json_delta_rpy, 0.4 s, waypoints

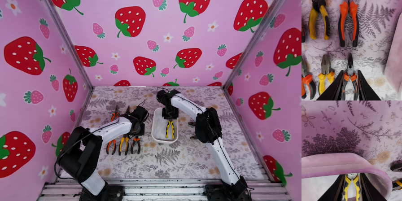R 422 -74 31, 8 -16 -98, -14 -98 15, 37. L 315 151 55, 29 1 -96, -2 -100 -2, 30. Camera -49 63 797, 64 0 -77, -1 -100 -1

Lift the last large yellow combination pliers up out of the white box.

{"right": {"position": {"x": 4.9, "y": -1.2, "z": -23.2}, "rotation": {"roll": 0.9, "pitch": -1.5, "yaw": 0.4}}, "left": {"position": {"x": 14.1, "y": 48.0, "z": 67.4}, "rotation": {"roll": -0.9, "pitch": 1.4, "yaw": 0.0}, "grip": 0.34}}
